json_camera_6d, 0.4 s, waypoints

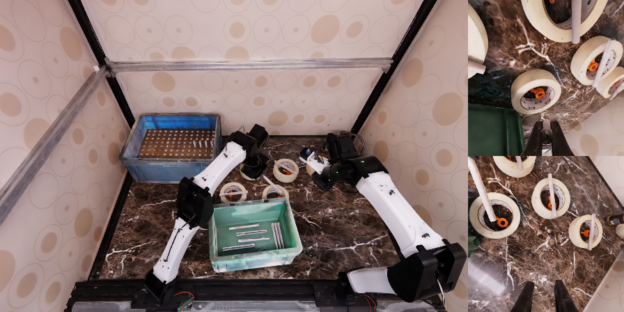R 301 74 809, -10 17 98, 70 -69 19, 20. L 113 76 911, 41 52 75, 64 -75 17, 11. Camera 886, 0 -64 -77
{"right": {"position": [0.301, 0.074, 0.809], "rotation": [-0.711, -0.701, 0.055, 0.697, -0.691, 0.191], "gripper": 0.020}, "left": {"position": [0.113, 0.076, 0.911], "rotation": [-0.649, -0.411, 0.640, 0.643, -0.745, 0.174], "gripper": 0.011}}

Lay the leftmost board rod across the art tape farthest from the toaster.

{"right": {"position": [0.301, 0.074, 0.810], "rotation": [-0.711, -0.701, 0.057, 0.697, -0.691, 0.193], "gripper": 0.020}, "left": {"position": [0.125, 0.097, 0.915], "rotation": [-0.650, -0.315, 0.691, 0.619, -0.747, 0.242], "gripper": 0.000}}
